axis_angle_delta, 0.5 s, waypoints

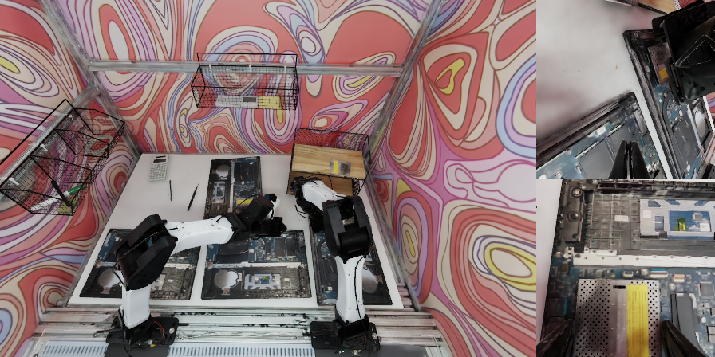R 373 -296 31, 2 -57 -82, -100 -1 -1, 78. L 316 -123 79, 31 -68 -67, -32 -74 59, 0. Camera -85 -71 846, 64 1 -77, 2 -100 1

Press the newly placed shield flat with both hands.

right gripper: 9.4
left position: 0.0 0.0 0.0; rotation: -0.94 0.20 -0.27 0.4
